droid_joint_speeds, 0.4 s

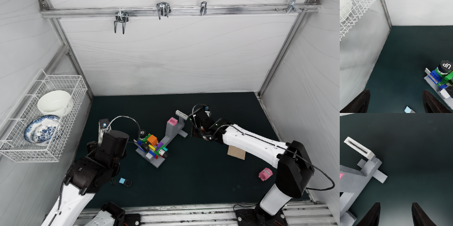R joints 41 96 76 -37 24 43, 363 -79 154, 63 1 -78, -11 -99 -11, 45. L joints -31 47 64 -64 -43 -22, 223 309 293, 77 34 -54, 27 -94 -21, 77. Camera -129 82 875, 64 -2 -77, -4 -100 -1

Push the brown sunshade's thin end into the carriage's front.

[-0.21, 0.06, 0.03, -0.13, 0.05, 0.27, 0.43, 0.00, 0.00, 0.00, 0.00, 0.00, 0.00, 0.13]
